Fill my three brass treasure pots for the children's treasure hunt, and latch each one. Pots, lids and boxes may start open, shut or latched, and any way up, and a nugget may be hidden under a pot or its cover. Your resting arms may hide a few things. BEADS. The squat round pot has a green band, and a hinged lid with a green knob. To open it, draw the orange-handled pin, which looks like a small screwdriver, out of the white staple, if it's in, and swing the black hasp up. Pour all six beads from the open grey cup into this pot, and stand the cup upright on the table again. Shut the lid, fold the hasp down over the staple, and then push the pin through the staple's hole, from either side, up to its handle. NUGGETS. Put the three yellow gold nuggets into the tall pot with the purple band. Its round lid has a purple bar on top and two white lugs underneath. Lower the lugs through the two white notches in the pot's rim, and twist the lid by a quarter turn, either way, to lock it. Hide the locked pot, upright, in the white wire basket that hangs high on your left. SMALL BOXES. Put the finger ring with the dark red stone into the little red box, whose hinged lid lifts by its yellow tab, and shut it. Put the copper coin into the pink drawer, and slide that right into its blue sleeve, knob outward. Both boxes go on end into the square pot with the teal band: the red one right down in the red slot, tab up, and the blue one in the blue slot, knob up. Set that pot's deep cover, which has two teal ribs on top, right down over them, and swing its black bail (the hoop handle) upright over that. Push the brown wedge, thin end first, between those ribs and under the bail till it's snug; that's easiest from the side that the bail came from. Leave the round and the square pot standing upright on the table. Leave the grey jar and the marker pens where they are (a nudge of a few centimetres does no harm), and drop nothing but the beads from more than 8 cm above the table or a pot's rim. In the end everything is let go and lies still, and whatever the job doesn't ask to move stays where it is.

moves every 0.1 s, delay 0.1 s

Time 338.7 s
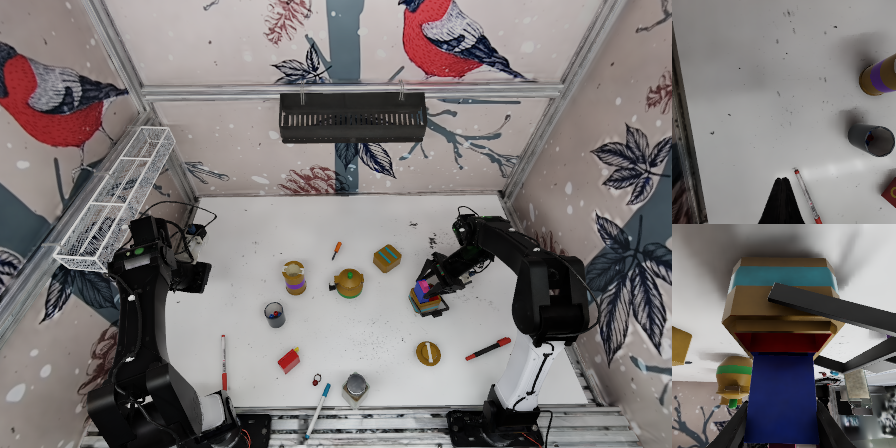C549 R559696361438576482528500404041 L421671354507591541599500485000

R500502501
R500504502501500501490
R500506501
R501507500500501500490
R501506500
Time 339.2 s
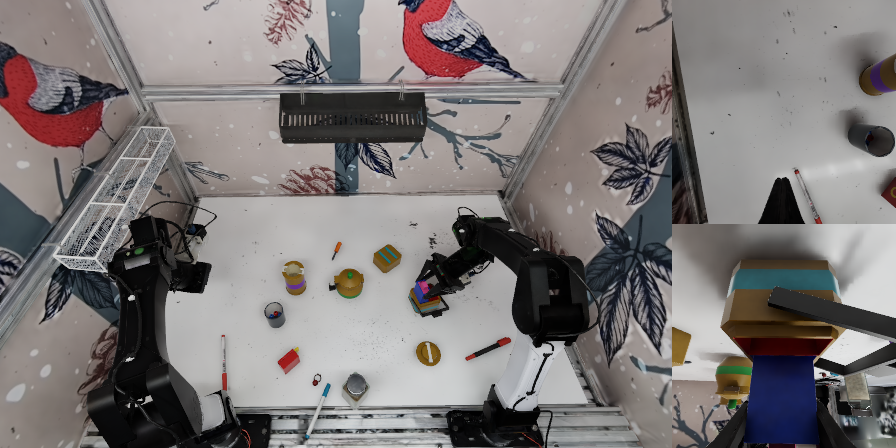C549 R559697361437576482528501404041 L421671354507591541599500485000

R501504501
R501502502
R501501501
R501501501
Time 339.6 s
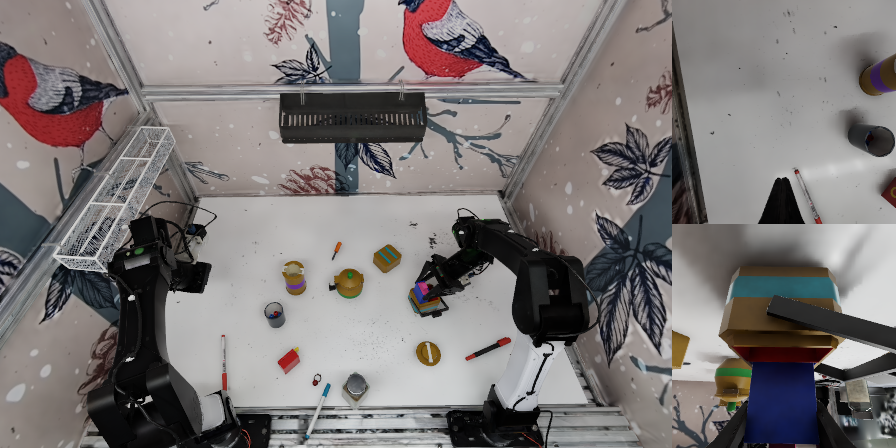C549 R559697361437576482528501404041 L421671354507591541599500485000

R501501501
R501501501
R501501501
hold
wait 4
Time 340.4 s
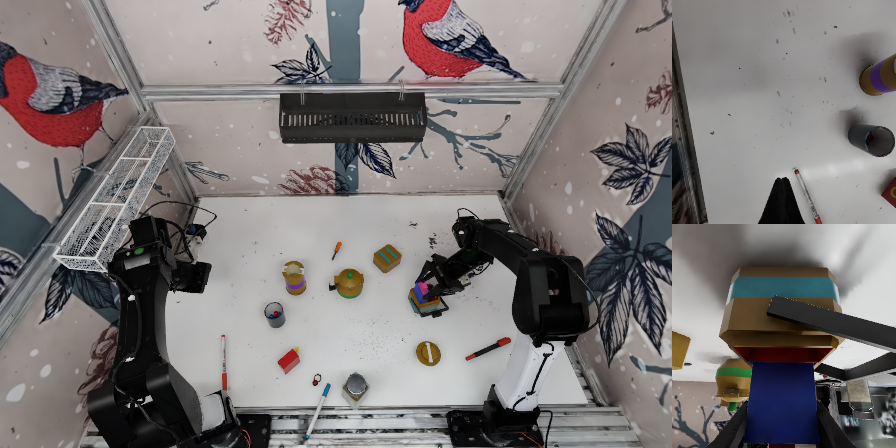C549 R559697361437576482528501404041 L421671354507591541599500485000

R501507502
R501512504502499500490
R501517502500499500490
R502521499
R501516498
R501510498
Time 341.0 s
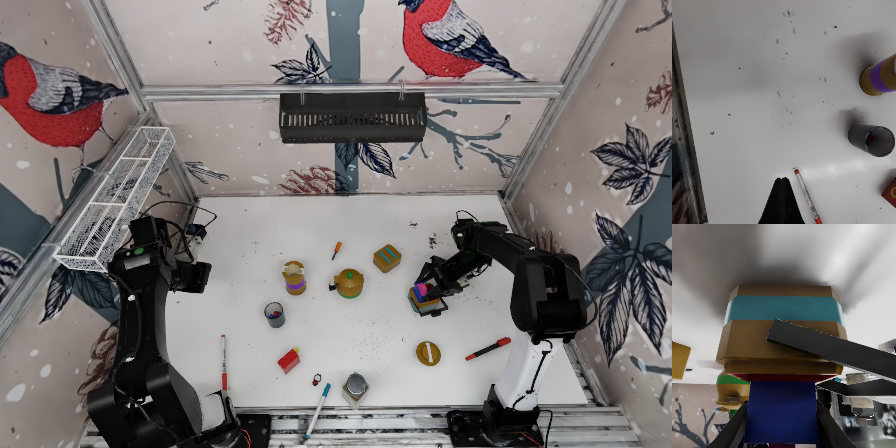C549 R559701362437576482527500404041 L421671354507591541599500485000

R501505499
R501504498
R501504498499499500514
R501504498499499500512
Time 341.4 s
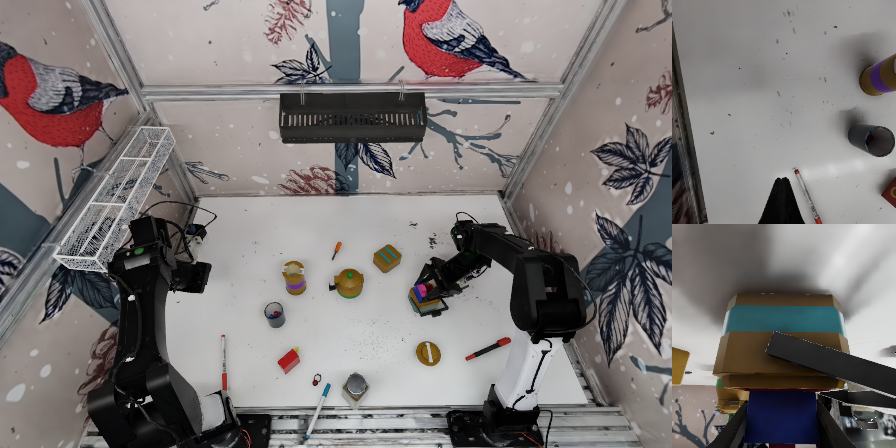C549 R559702362437576483527501404042 L421671354507591541599500485000

R500504498499499500509
R500503498
R500502498
hold
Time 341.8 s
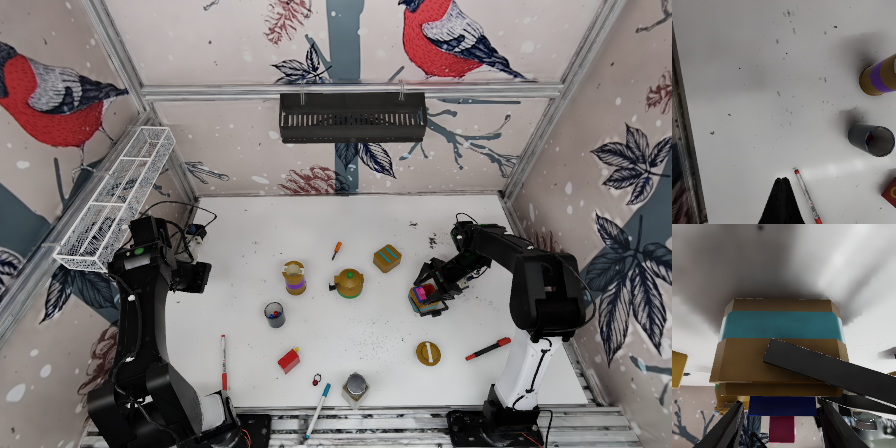C549 R559703362437576482528500404053 L421671354507591541599500485000

hold
hold
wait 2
R511485496503493496500 L516511483488483495500
R522469493506485493500 L533521466476466489500
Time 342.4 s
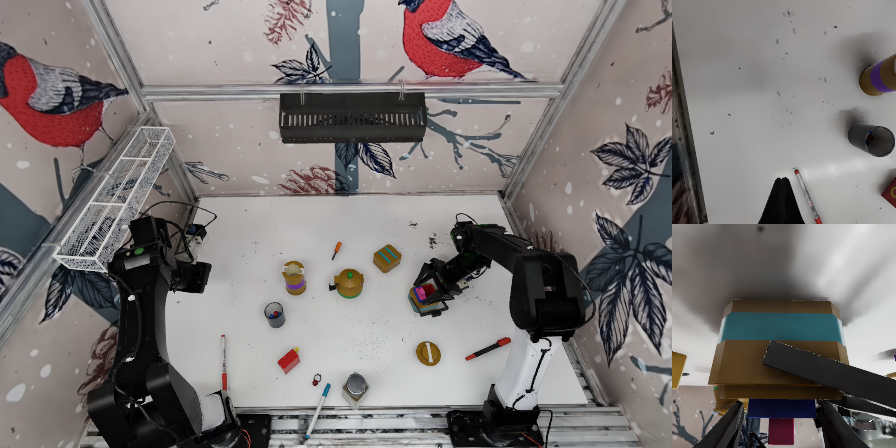C549 R559703361437576481529500404053 L421671354506591541599499486000

R534462497515476488500 L548529456468461486500
R542460503524470485500 L552533451465460486500
R545465501528465483500 L547533451466464489515
R545466501530463481500 L544533454467468491515
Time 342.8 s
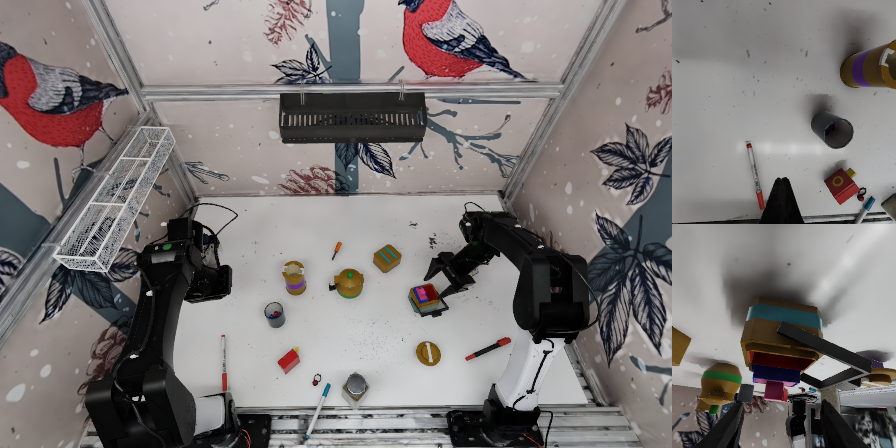C549 R568696362448583480548509413053 L436677346511597521598485515002

R545467503532461481500 L536528459471473493533
R546467506533461480500 L530523463474476495523
R546467508534460480500 L527519468477477494536
R546466510535460480500 L528517469478477493524
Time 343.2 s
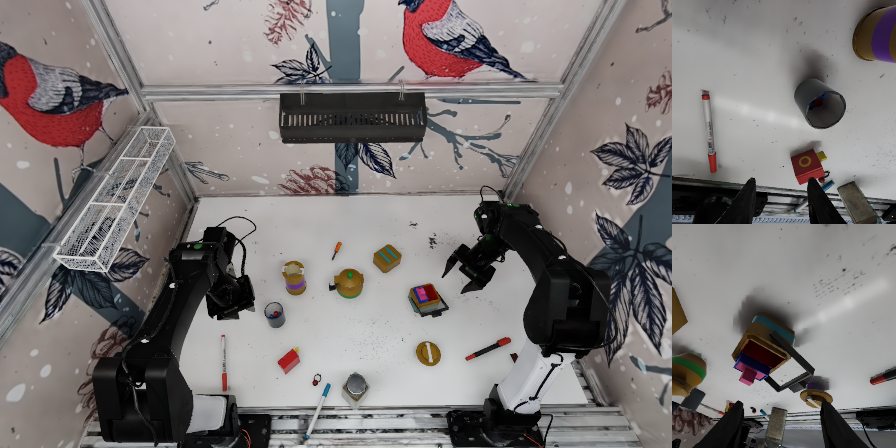C549 R580689362467594490577521439053 L448684338517599501590484541042

R544467511536459480500 L535519467475474491535
R543469511536459480500 L541520466473472489523
R541469512536459479500 L543526457470475491514
R540468514536459479500 L540529451468479493500
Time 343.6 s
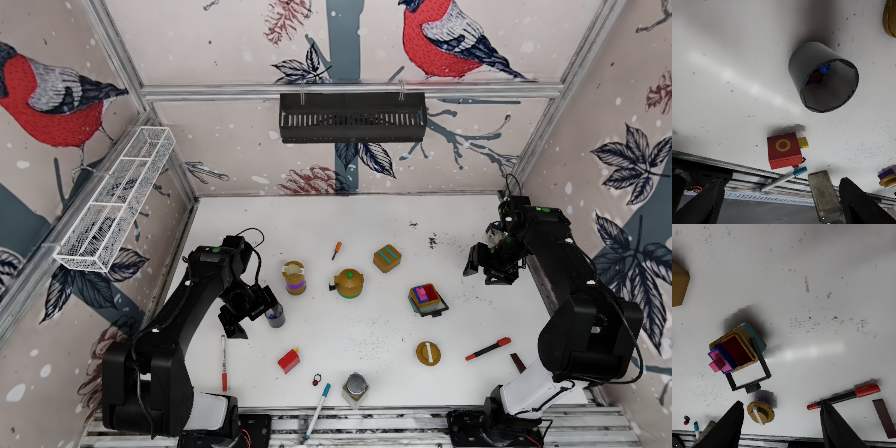C549 R592681362481598510595521479053 L458690332527595488577486563082

R542469510533466480500 L527521460475486496500
R543470505530474482500 L515511474483490498500
R531477506522483486500 L506502485490494500500
R515481510516489491500 L503501486492497500500
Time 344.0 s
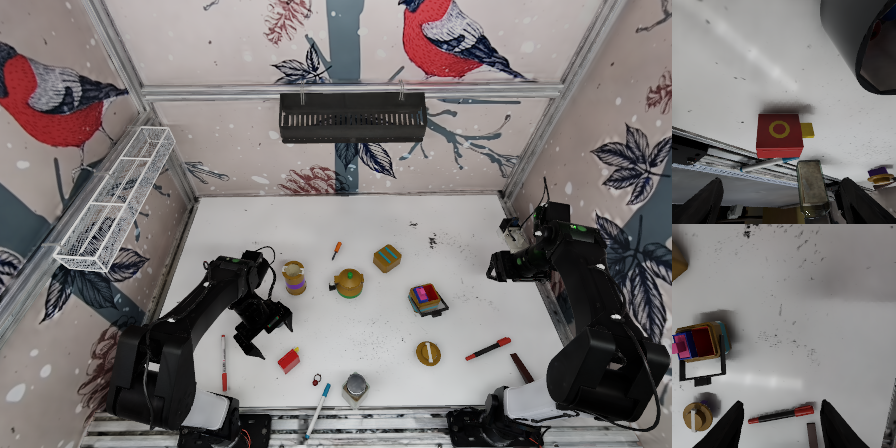C549 R605676361489595530599508510053 L466696325535590475567494574083

R503485513512492495500 L501501485492498501500
R500487512510495497500 L501501485492499501500
R500488511509497498500 L500502485493500501500
R500487510508498498500 L499501487494500501500
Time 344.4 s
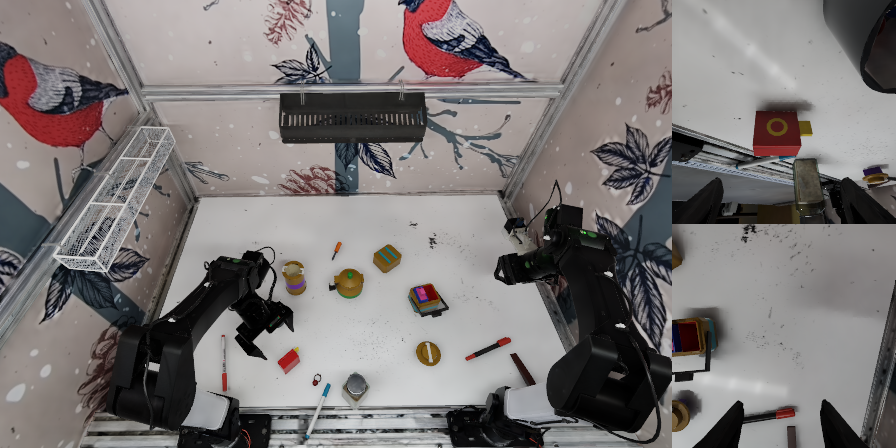C549 R608675361491594534598503518053 L467696324536590474565495575083

R500488509507499499500 L498501491496500501500
R500490506506500499500 L499500495
R499493504504500499500 L499500498
R499496503
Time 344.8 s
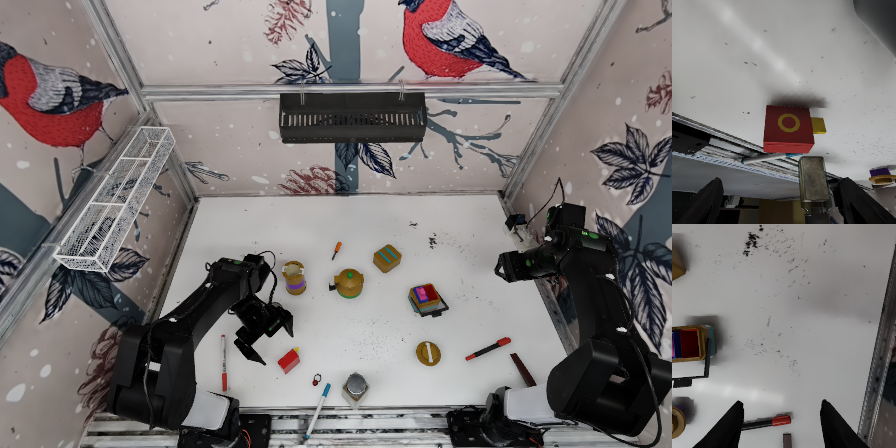C549 R608672363492592539598501519053 L467696321535589470565499576083

hold
hold
hold
hold
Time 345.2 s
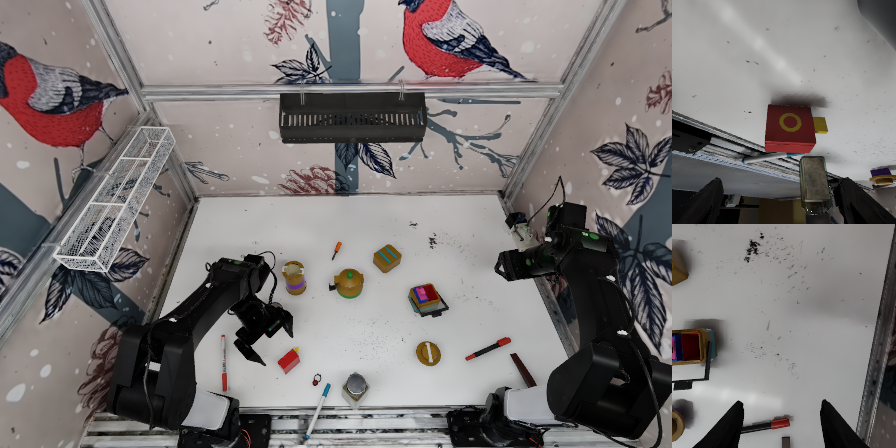C549 R608671364492591541598500520053 L467696321535589470565500576083

L508511500502500500500
L516522501503500499500
L518528499503500499500
L517527502504499498500
L513523501503499499500
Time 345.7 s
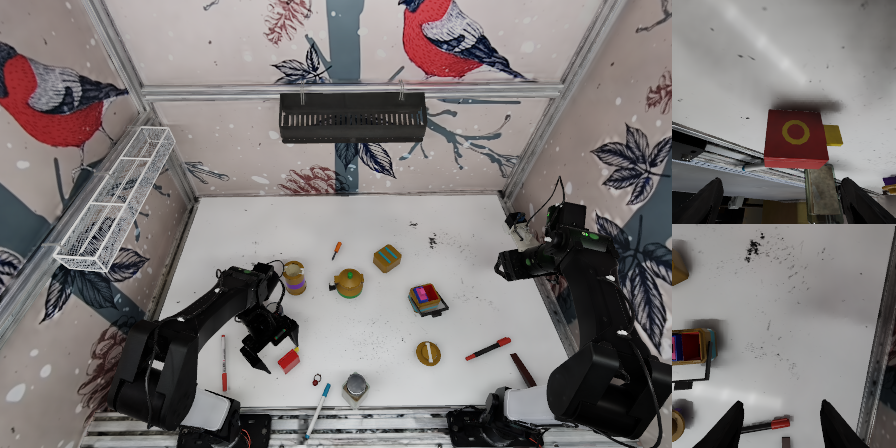C549 R608671364492591541598500520053 L470702317534588468567501574083

L511520498502499499500
L508513501
L505507504502499499500
L504502507503499498500
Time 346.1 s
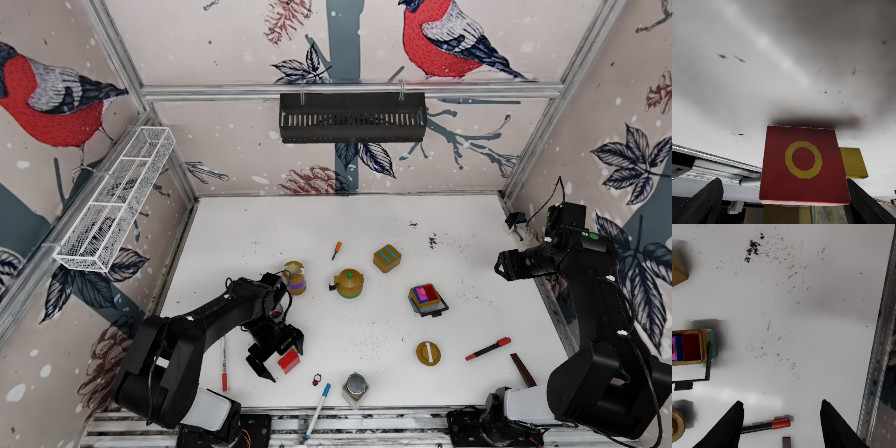C549 R608671364492591541598500520053 L472708315533588467567502574083

L504501507503499498500
L503500506
L503500505
L502500504
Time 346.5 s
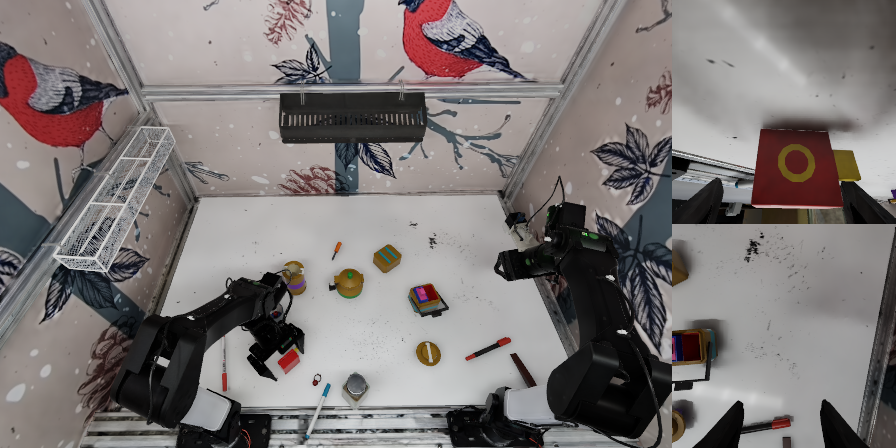C549 R608672364492591541598500520053 L473708316534588468567501574083

L501500503
hold
hold
hold
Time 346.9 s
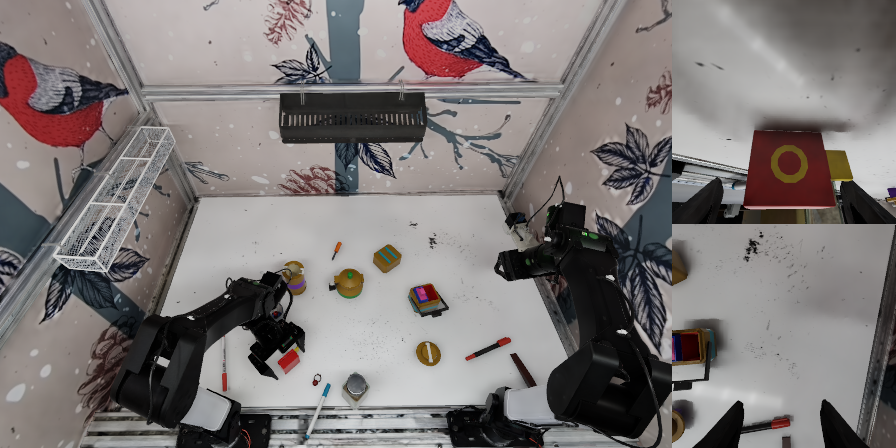C549 R608672364492591541598500519053 L473708317535588469567499574083

L500500500500500500492
L500500499500500501492
L500500500500500500484
L500500500500500500484
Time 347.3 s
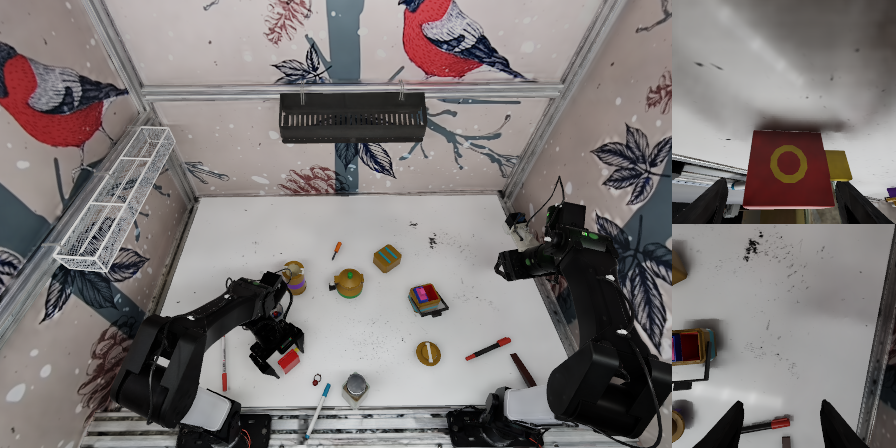C549 R608672364492591541598500519053 L473708317535588469567499574074

L500500500500500500484
L500500500500500500484
L500500500500500500484
L500500499500500500488
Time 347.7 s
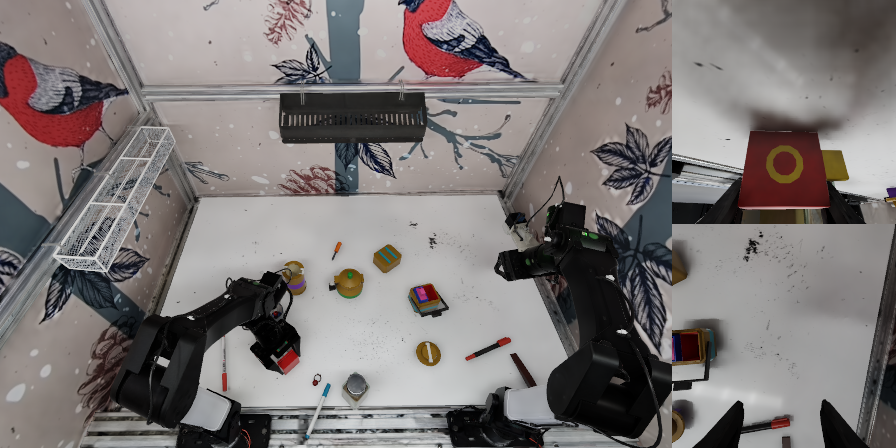C549 R608672364492591541598500519053 L473708317535588469567499575050

L499500500500500500492
L499500499500500500492
L500500499500500500492
L500500499
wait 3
L497484494497500502490
L495469488494500503490
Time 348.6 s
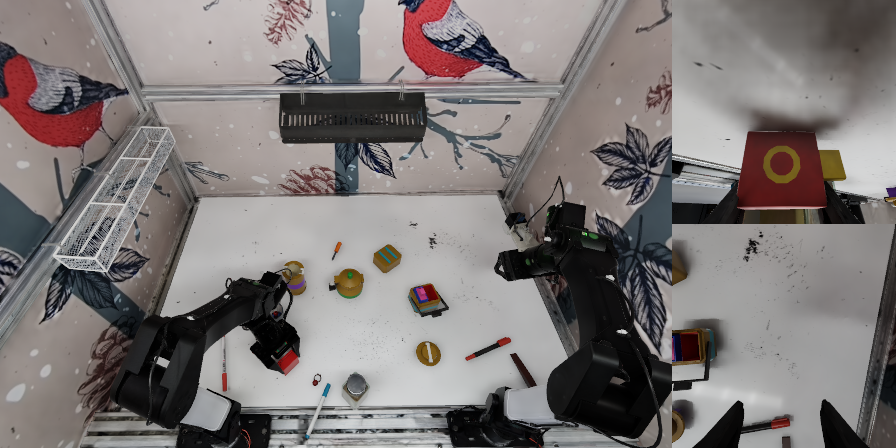C549 R608672364492591541598500519053 L473708316535588469567499575048

L495460504502500505490
L496458524511499506490
L499474531523504511490
L501489529531509516490
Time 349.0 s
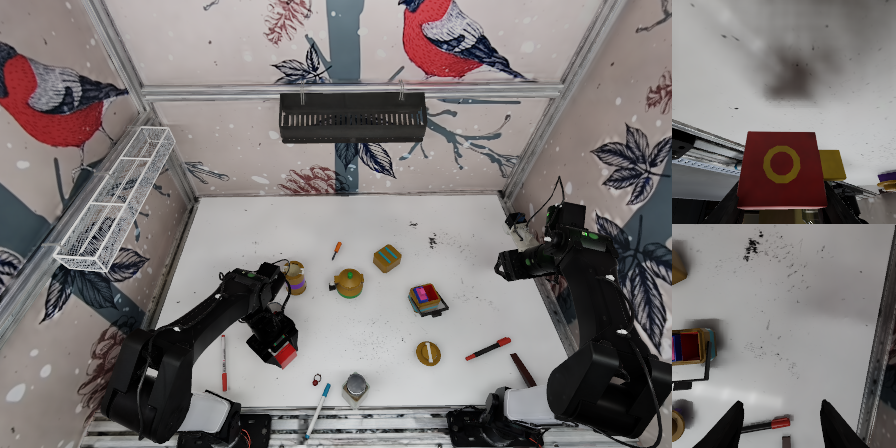C549 R608672364492591541598500519053 L473699319533591474567497575048

L504499528537512519490
L505503535541512519490
L505505540544511519490
L507503544546511518490
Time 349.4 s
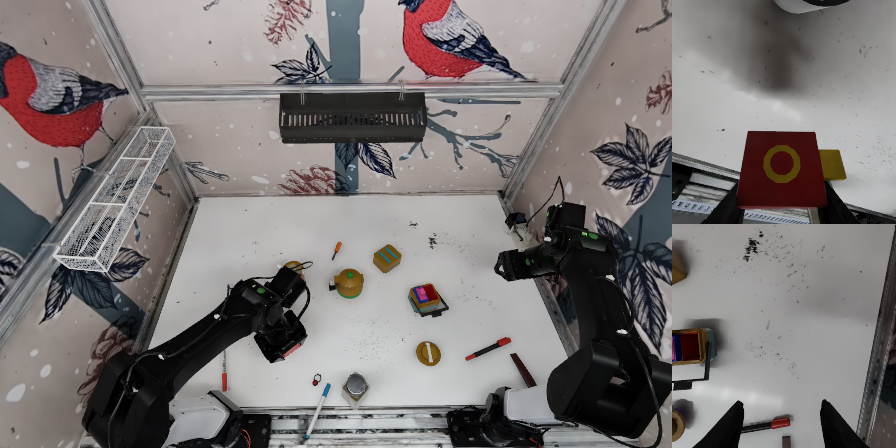C549 R608672364492591540598500519053 L475698322516599499580488559048

L510498546548511516490
L513493548550511514490
L517489548552511513490
L520486548553511512490
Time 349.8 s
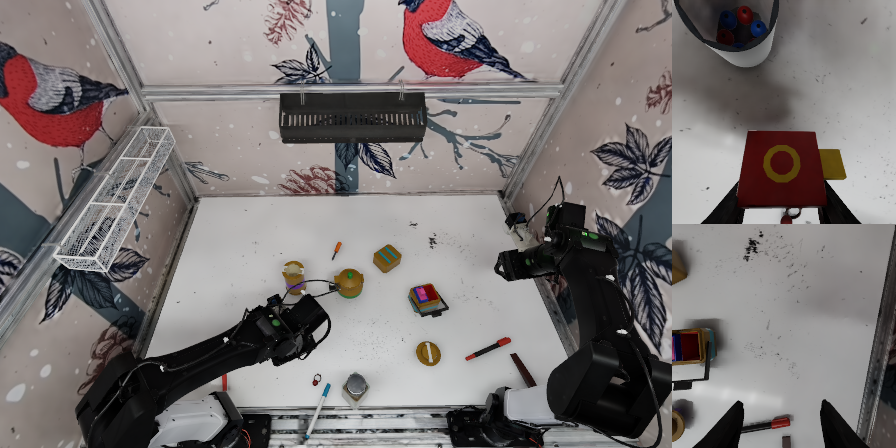C549 R608672364492591540598500519053 L477703327501594533591485538048

L521485545551512511490
L521485542549512511490
L520484537545510510490
L520482534542509508490
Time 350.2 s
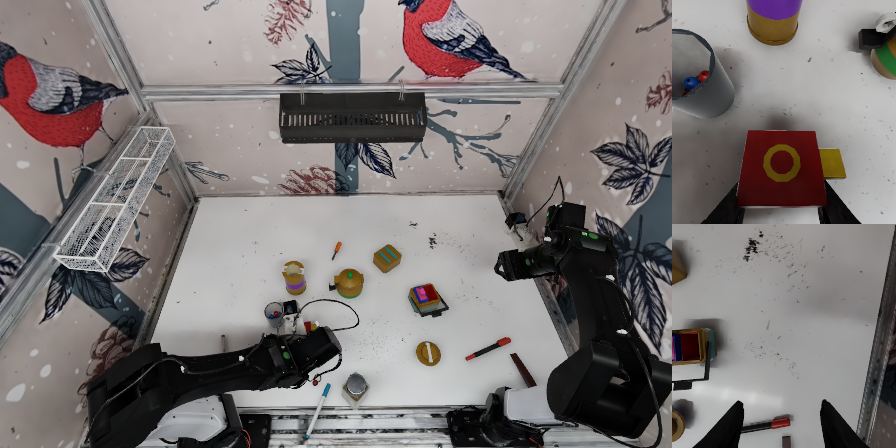C549 R608672364492591540598500519053 L480708333498575566598489515048

L513486527534507507490
L505492520528505508490
L504488516521502504490
L507482515517500500490
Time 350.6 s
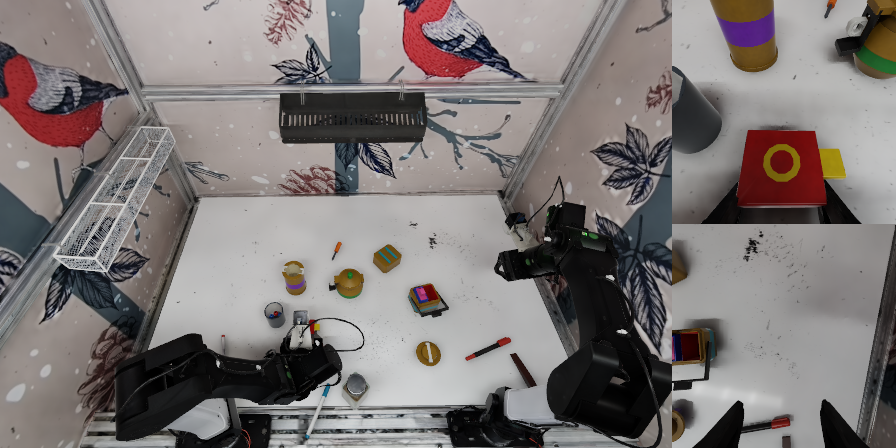C549 R608672364492591540598500519053 L480713337498559581600501501048

L511477514514498496490
L509479512512497496490
L506482510510497498490
L505484509509497498490
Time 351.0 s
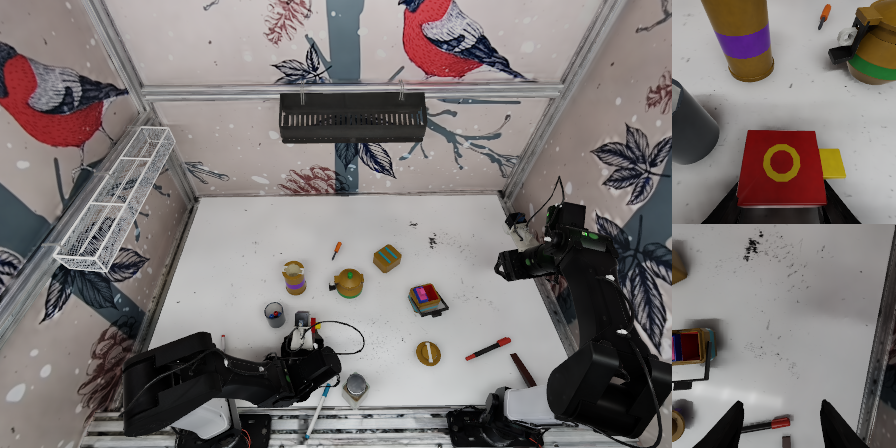C549 R608672364492591540598500519053 L481711338499554584600501500048

L505486508507498498490
L505488507506498498490
L505491505504499498490
L504494503
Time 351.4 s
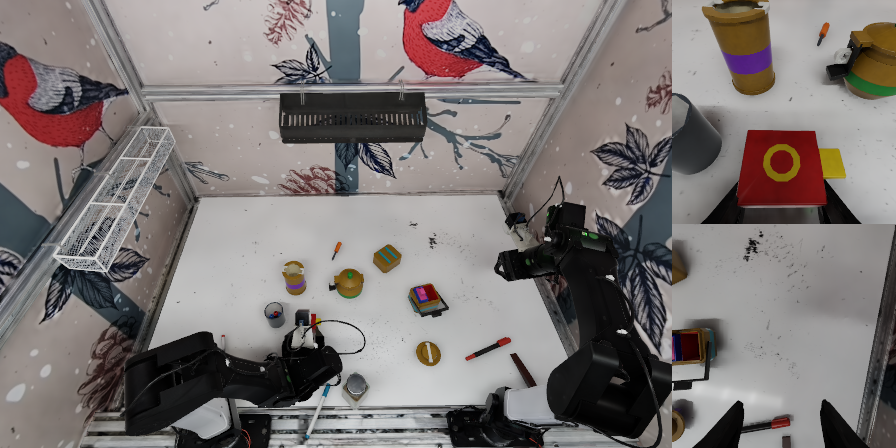C549 R608672364492591540598500519053 L482708340498549587600501502048

L502498501
hold
hold
hold
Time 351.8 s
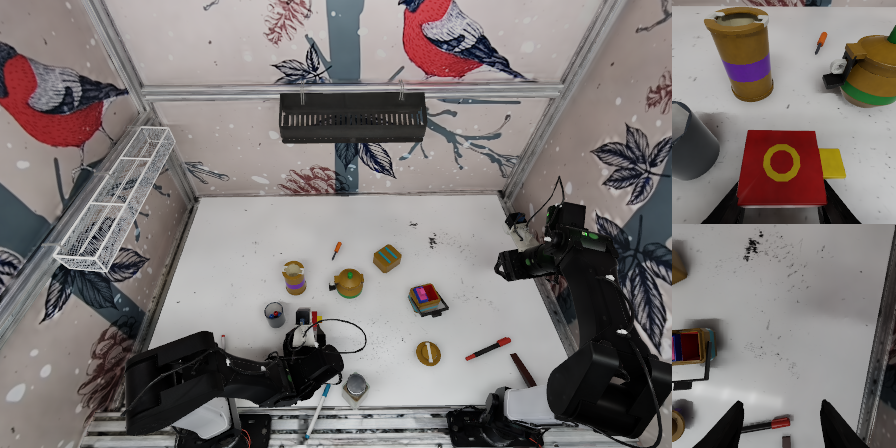C549 R608672364492591541598500519053 L483707341498547588600500502048

L503508500501501498490
L507515501502501495490
L503522500501501498490
L496524498500501500490
L494514497500500500523
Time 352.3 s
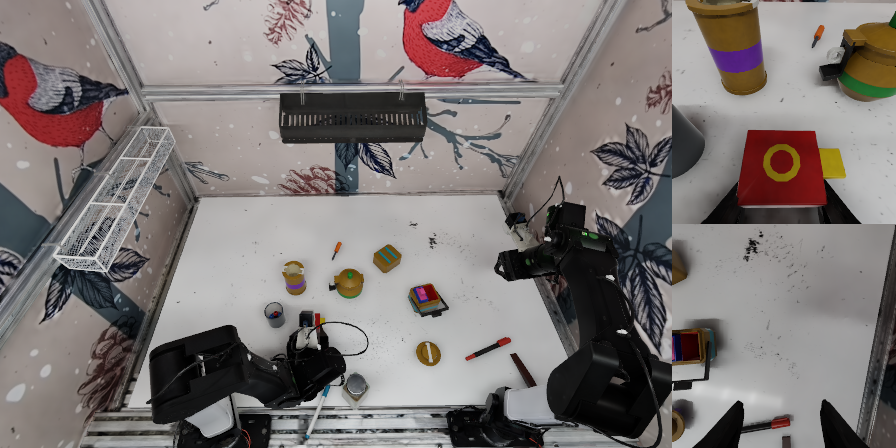C549 R608672364492591541598500519053 L484712341499546589600499501048

L496507498500500499523
L497502499500500499516
L495503498
L494504497
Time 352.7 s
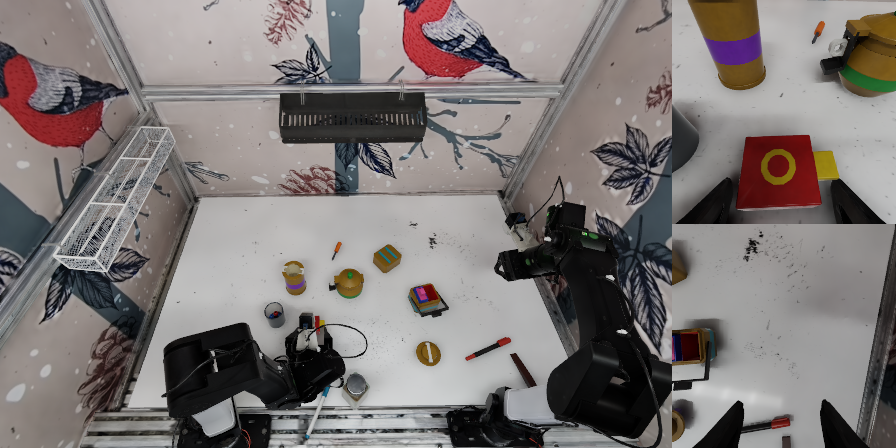C549 R608672364492591541598500519053 L485714341500546589600498501069

L494505497
L494505497
L495504498
L497503499
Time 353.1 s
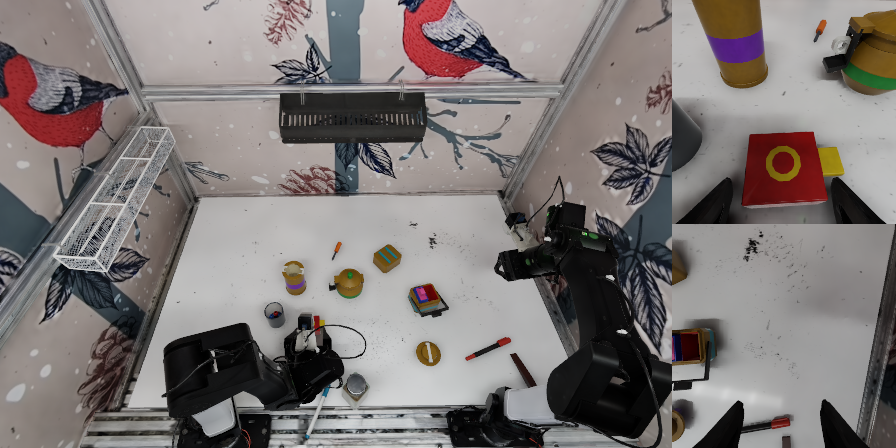C549 R608672364492591541598500519053 L484714341499546589600499501069

L499502499
hold
hold
L493501486497501505500
L487500472494501511500
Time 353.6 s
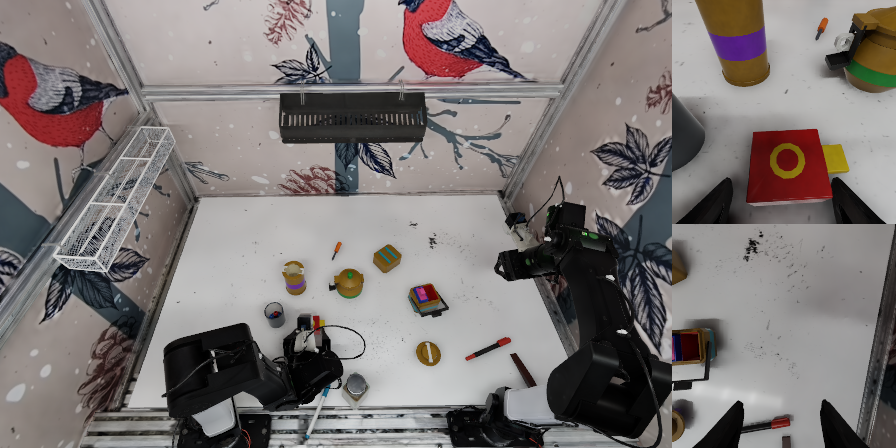C549 R608672364492591541598500519053 L483715340499546589600500501069

L495497465489510516500
L503494467486517519500
L506493482481522522500
L507496490475526525500
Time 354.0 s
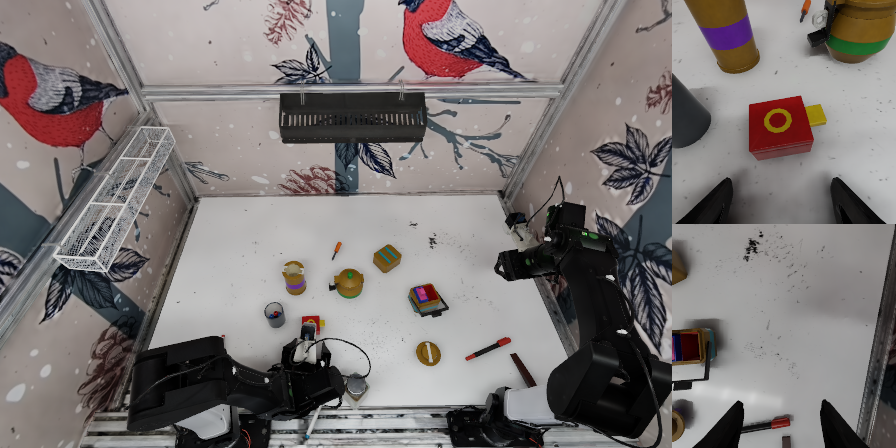C549 R608672364492591541598500519053 L484712331504553585599509489069

L505498496472529528500
L505499497470531529500
L507499496469533529500
L507497495468534528500
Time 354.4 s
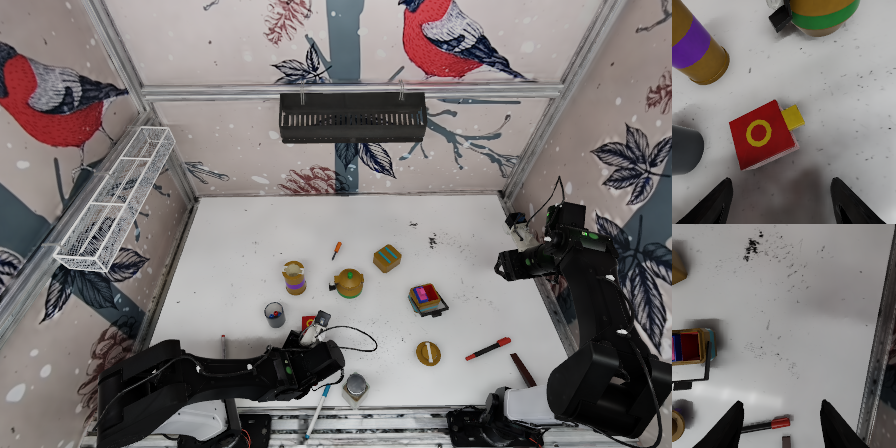C549 R608672364492591541598500519053 L486709333507572569590525465069

L507497494468535528500
L504497493467534528500
L502495492466534527500
L501492493466533527500
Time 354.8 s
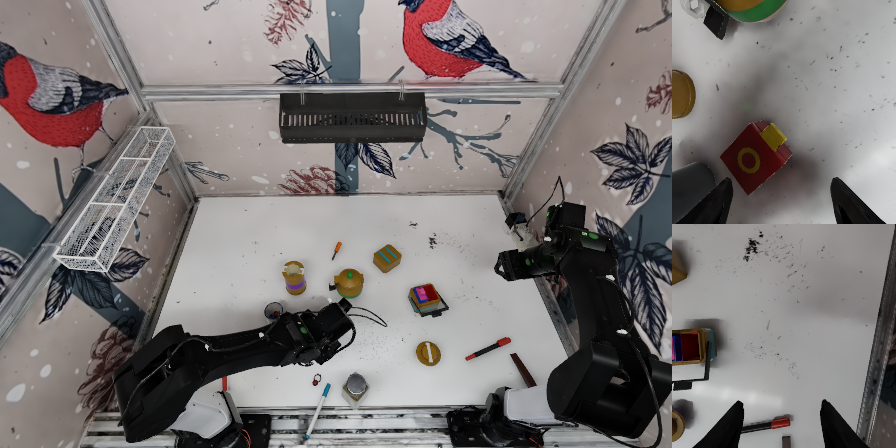C549 R608672364492591541598500519053 L489707337501589545568532435069

L500490493466532526493
L498489492466532527493
L496487491466531527495
L495485492466530527500
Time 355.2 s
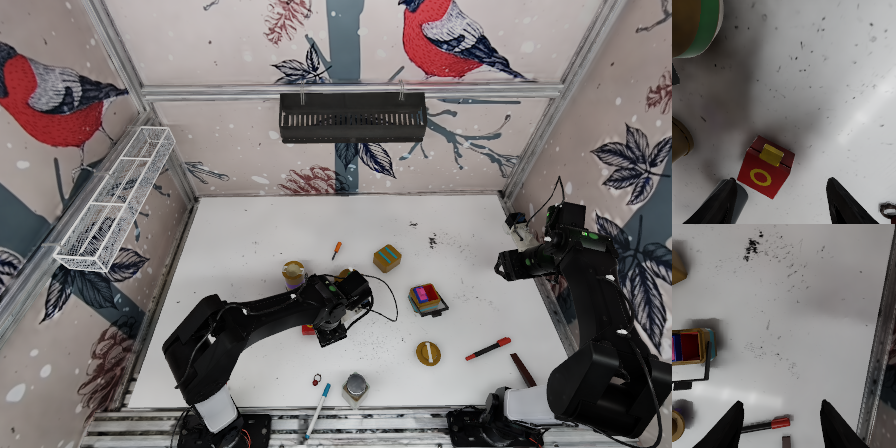C549 R608672364492591541598500519053 L493704341487597521538525411063

L504487499470525522500
L511490506475521518500
L504492500481513512500
L494492492486507508500
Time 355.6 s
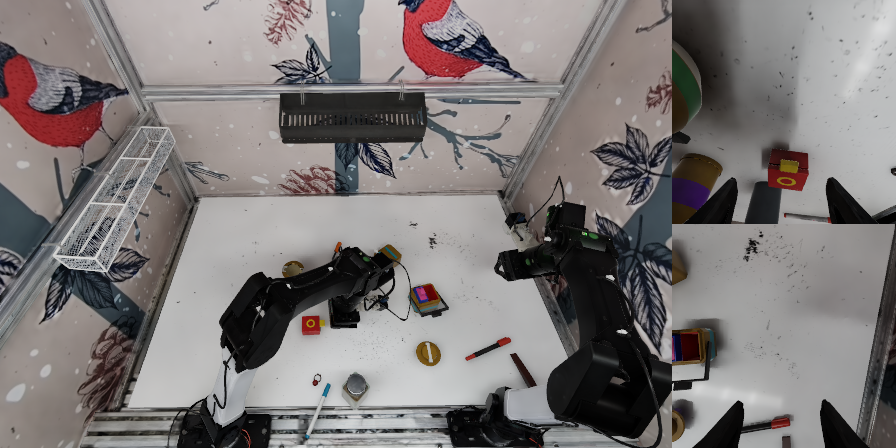C549 R608672364492591541598500519053 L501702347472596506511510401063

L486491484489503506500
L489491487492501504500
L492492490493500502500
L494492491494499501500
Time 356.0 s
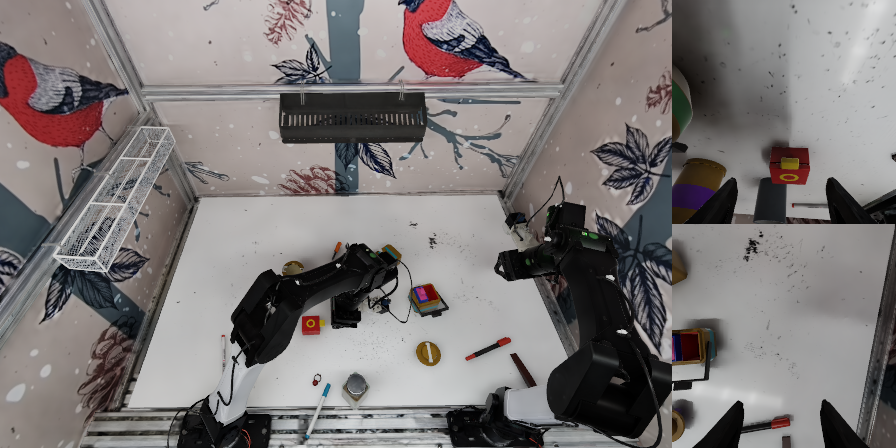C549 R608672364492591541598500519053 L500702346467595502506504400063

L495493493495499501500
L496494495497499500500
L498496497
L499498498
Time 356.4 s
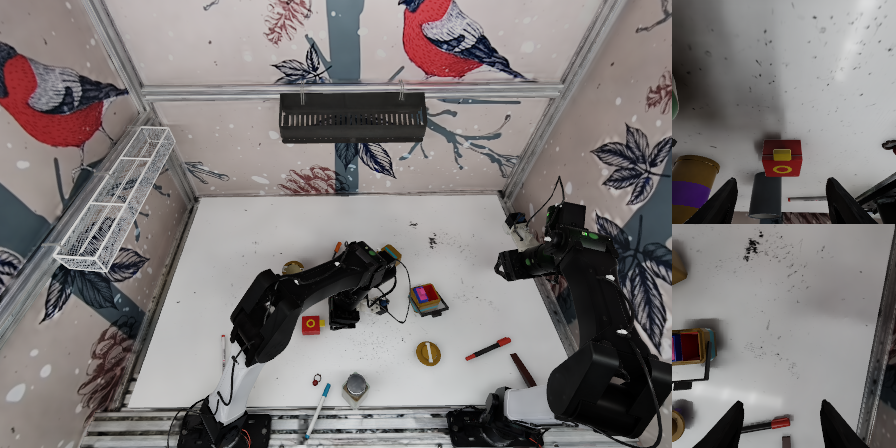C549 R608672364492591541598500519053 L498701344466594498506500400063

hold
hold
hold
hold
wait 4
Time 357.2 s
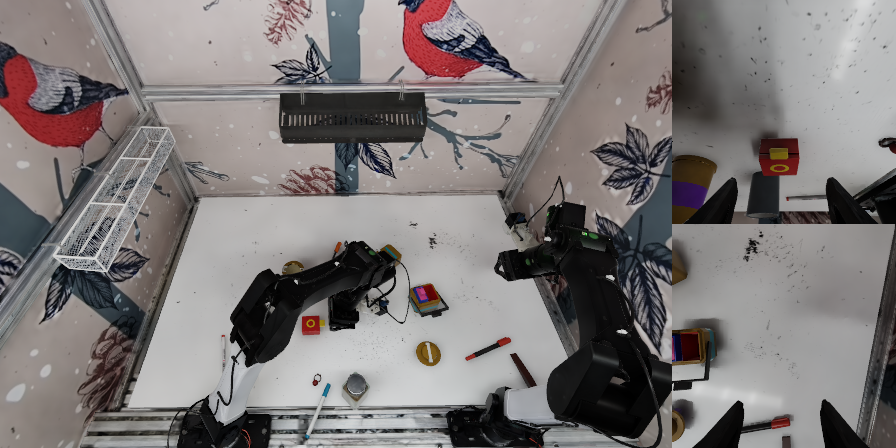C549 R608672364492591541598500519053 L498701344467594497506499400063

hold
hold
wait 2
L497511503502501500500
L494521505503501499500
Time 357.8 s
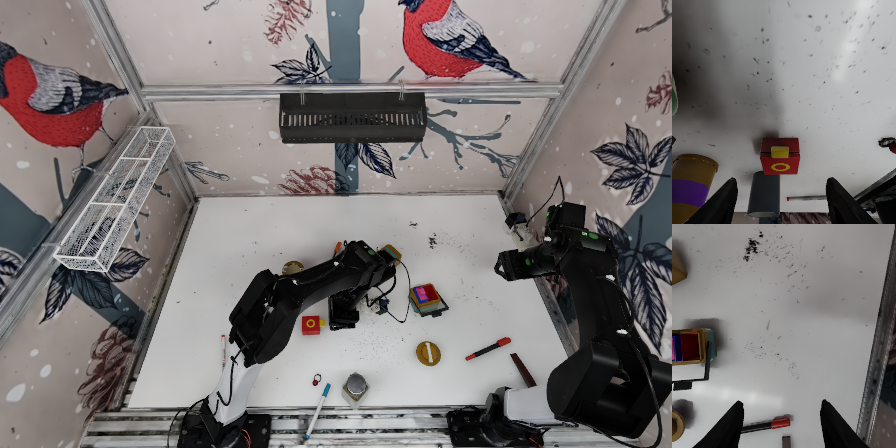C549 R608672364492591541598500519053 L498700344467594498506500400063

L491526505503501499500
L491525506503501499500
L492520505502501499500
L492517503501501500500
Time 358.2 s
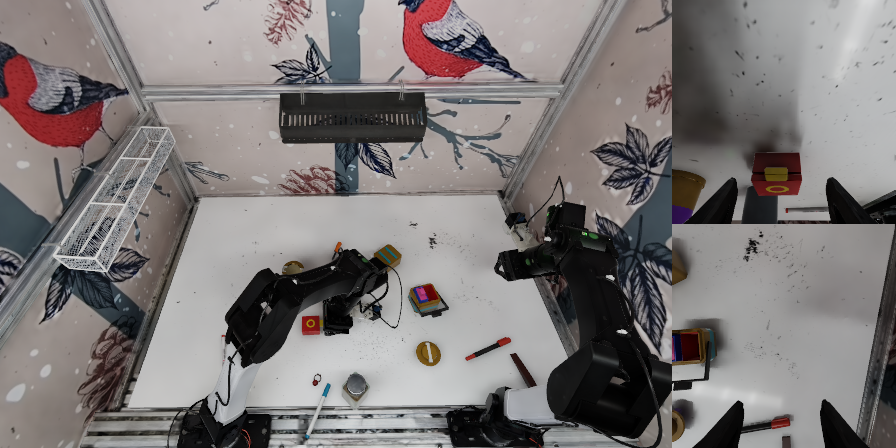C549 R608672364492591541598500519053 L494708343467594497507499400063

L496510503
L499505503
L501502503
L500501502
